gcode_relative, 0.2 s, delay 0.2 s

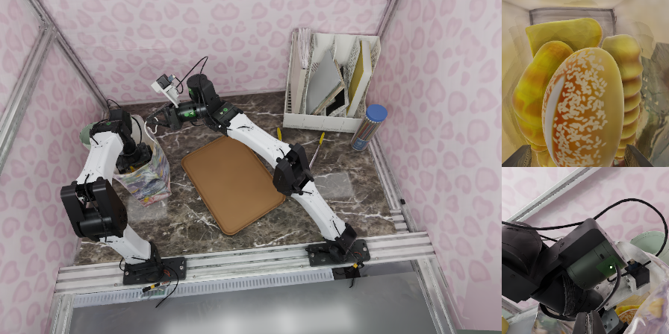R 378 247 320, -7 99 -11, 85 0 -53, 4. L 336 343 128, 13 5 -99, 34 -94 0, 72. Camera -176 -10 979, 48 -3 -88, -9 -100 -2

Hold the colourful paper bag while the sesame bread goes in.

T1 G91 G1 X0.0 Y0.0 Z0.0 A0.0 B0.0 C0.0 S0.3
T2 G91 G1 X-0.5 Y-1.4 Z6.7 A0.1 B-0.1 C0.1 S72.7
